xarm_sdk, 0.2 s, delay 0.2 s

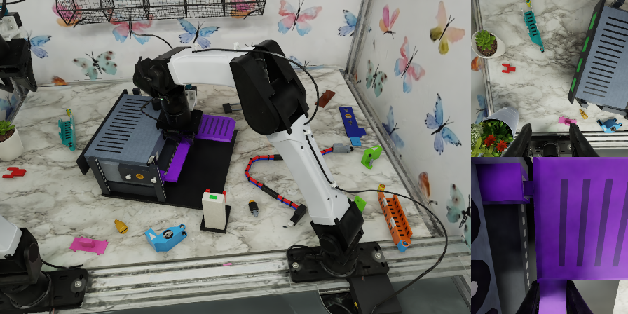R 345 3 79, 20 -5 -98, -27 -96 -1, 28. L 297 303 301, 27 0 -96, 0 -100 0, 41. Camera -307 -70 685, 69 -6 -72, -10 -100 -1
right.set_servo_cartesian([345.2, 2.8, 79.1, -179.6, -12.0, -15.7])
right.set_gripper_position(254)
left.set_servo_cartesian([297.4, 302.8, 301.3, -180.0, -15.8, -0.3])
left.set_gripper_position(367)

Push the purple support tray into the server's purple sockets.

right.set_servo_cartesian([348.2, 11.0, 79.0, -177.8, -12.3, -15.5])
right.set_gripper_position(0)
left.set_servo_cartesian([297.1, 302.8, 301.2, -180.0, -15.7, -0.3])
left.set_gripper_position(357)
